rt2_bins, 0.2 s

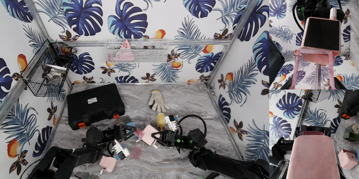R 197 -39 223, 20 98 7, 34 0 -94, 54. L 221 50 234, 12 -98 14, 25 -11 -96, 54. Camera -96 56 872, 67 -1 -74, -2 -100 0

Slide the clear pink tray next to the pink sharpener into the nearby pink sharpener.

0 128 128 128 128 128 128 220 128 128 128 128 128 128 219
